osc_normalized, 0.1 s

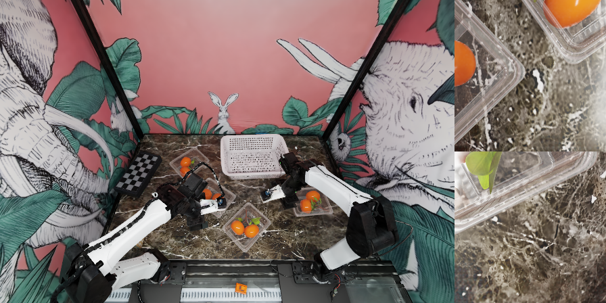R 251 -161 112, -5 29 -95, 95 31 5, 80. L 175 137 146, 16 -34 -93, -98 -16 -11, 80. Camera -122 61 882, 64 -1 -77, 0 -100 1

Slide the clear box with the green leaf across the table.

[0.003, 0.035, -0.010, -0.005, 0.004, 0.098, -0.69, -0.035, -0.028, 0.007, 0.018, 0.025, -0.059, -0.69]
